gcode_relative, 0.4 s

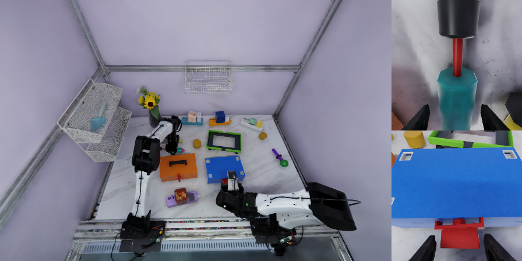R 189 -112 61, 82 6 -56, 8 -100 0, 57. L 433 190 21, 1 1 -100, 99 -10 1, 60. Camera -128 63 874, 64 -1 -77, -2 -100 0

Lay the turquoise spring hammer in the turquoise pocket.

T1 G91 G1 X0.0 Y0.4 Z0.3 A0.1 B0.0 C0.1 S55.8
T2 G91 G1 X0.0 Y0.0 Z0.0 A0.0 B0.0 C0.0 S56.3
